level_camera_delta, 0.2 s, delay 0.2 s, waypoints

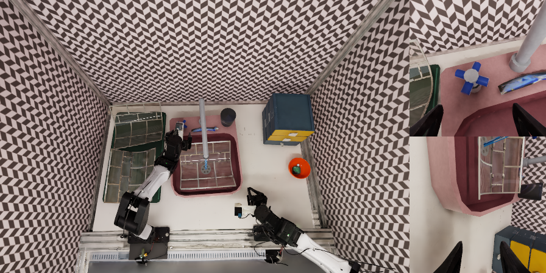R 205 1023 93, -33 60 73, -4 -78 62, 42. L -125 1010 388, 12 53 84, 98 5 -17, 81. Camera 1150, 0 94 35, 100 0 0

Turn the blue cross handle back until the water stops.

R500499500500500501501 L497499518503493496501
